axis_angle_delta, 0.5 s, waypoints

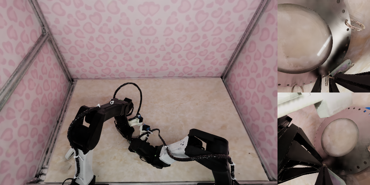R 248 100 29, 68 48 -56, 5 -79 -61, 1. L 264 124 23, -28 -20 -94, -75 -57 34, 14. Camera -123 56 879, 64 1 -77, -1 -100 -1

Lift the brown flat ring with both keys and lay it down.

right position: 0.1 0.0 0.1; rotation: 0.79 -0.50 -0.37 0.4; gripper: 0.0
left position: -1.2 1.1 0.0; rotation: 0.73 0.67 -0.16 4.8; gripper: 1.4
